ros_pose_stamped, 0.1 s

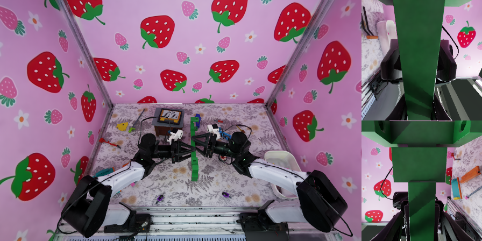R 270 3 261, 29 96 0, 0 0 -100, 54. L 222 13 261, -1 -100 0, 0 0 100, 28. Camera -122 61 885, 64 0 -77, -1 -100 -1
right_pose: {position: {x: 0.2697, y: 0.0028, z: 0.2611}, orientation: {x: -0.699, y: 0.103, z: -0.101, w: 0.700}}
right_gripper: {position: 0.0540}
left_pose: {position: {x: 0.2223, y: 0.0131, z: 0.2609}, orientation: {x: 0.707, y: -0.004, z: -0.007, w: 0.707}}
left_gripper: {position: 0.0280}

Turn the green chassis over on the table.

right_gripper: {position: 0.0117}
left_pose: {position: {x: 0.2224, y: 0.0130, z: 0.2610}, orientation: {x: 0.707, y: -0.004, z: -0.007, w: 0.708}}
left_gripper: {position: 0.0000}
